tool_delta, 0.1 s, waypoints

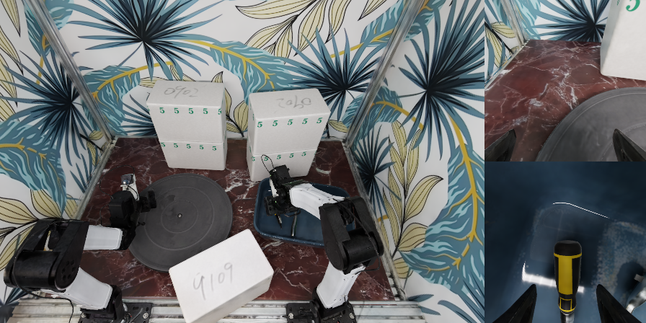R 144 845 460, -6 95 29, 98 0 19, 63. L -375 790 496, -17 39 90, 98 4 17, 94. Camera 877, 1 78 63, 100 -2 0

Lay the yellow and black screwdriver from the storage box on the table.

R495502512498500501499
